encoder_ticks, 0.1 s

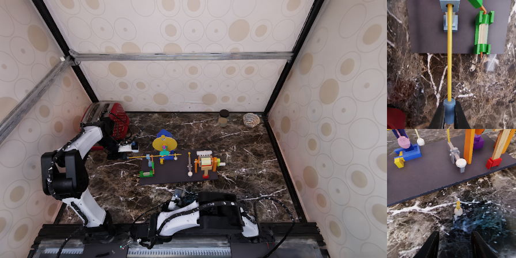R joints 92 119 75 -64 52 119, 120 10 65, 78 -17 -60, -26 -96 -7, 38. L joints 4 103 77 -65 14 91, 327 290 108, 2 -25 -97, -100 -7 0, 13. Camera -127 -56 885, 64 -1 -77, -1 -100 0
3091,3407,2904,1316,2640,3398,38,2090,3217,2929,1309,2207,3082,13

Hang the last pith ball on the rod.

3077,3446,2914,1307,2622,3388,40,2090,3217,2929,1309,2207,3082,0
